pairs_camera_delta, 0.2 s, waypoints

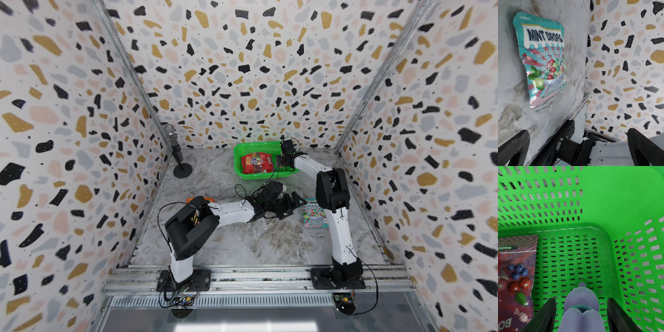R 208 -31 992, -1 1 100, 100 1 1, 47. L 212 183 695, 90 20 40, 43 -63 -65, 94. Camera 791, 2 -64 -77

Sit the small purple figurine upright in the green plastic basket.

R: position x=+1 y=-10 z=-6 rotation rx=+2.0 ry=+0.2 rz=+0.3 grip=+1 | L: position x=-1 y=+4 z=+1 rotation rx=-0.3 ry=+0.3 rz=+0.9 grip=+1
